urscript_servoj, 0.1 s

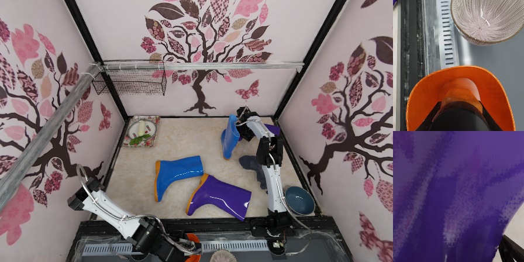R joints 6 147 134 -65 9 52, 542 -267 27, 22 -13 -97, -71 -70 -7, 95. L joints -121 49 26 -35 -13 -21, -79 94 75, -5 -56 -82, -100 10 0, 43. Camera -123 60 882, 64 -1 -77, -2 -100 0
servoj([0.1126, 2.5676, 2.3335, -1.1269, 0.1572, 0.9022]) # right
rq_move(1) # right
servoj([-2.1171, 0.8574, 0.4617, -0.6170, -0.2230, -0.3634]) # left
rq_move(140) # left

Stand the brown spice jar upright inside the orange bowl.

servoj([0.1119, 2.5574, 2.3176, -1.1146, 0.1533, 0.9019]) # right
rq_move(109) # right
rq_move(98) # left
